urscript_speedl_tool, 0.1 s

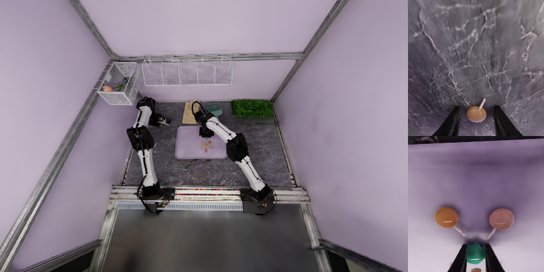R -1 831 396, -1 100 -1, 100 1 -3, 23. L -389 836 512, -5 100 5, -14 4 -99, 38. Camera 850, -2 90 44, 100 3 0

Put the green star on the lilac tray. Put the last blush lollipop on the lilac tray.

speedl(in_tool([-0.001, -0.003, -0.006, -0.02, -0.02, 0.00]), a=5) # right
rq_move(205) # right
speedl(in_tool([0.000, 0.000, -0.005, 0.00, 0.00, 0.00]), a=5) # left
rq_move(148) # left
